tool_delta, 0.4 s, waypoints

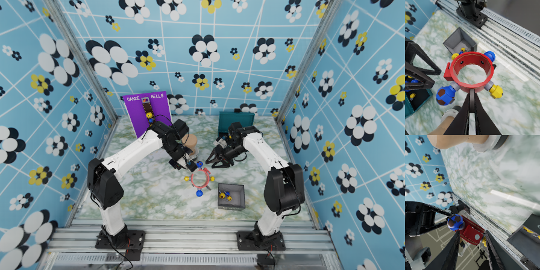R 38 687 385, -76 62 -18, 64 77 -7, 43. L -51 684 357, 51 82 -27, -70 21 -68, 8. Camera 880, 0 78 63, 100 0 0

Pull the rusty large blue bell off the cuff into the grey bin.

R515478496515499462501 L494503500493488504492
